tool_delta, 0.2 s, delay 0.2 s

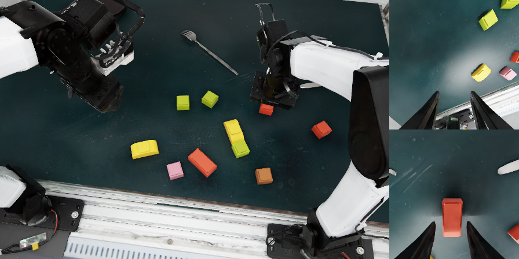R 194 667 422, 6 97 23, 96 0 -26, 52. L -188 566 362, 11 98 15, 80 0 -59, 54. Camera 700, 1 89 45, 100 -1 0

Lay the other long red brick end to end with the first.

R429447422509489447501 L500500500500500500499
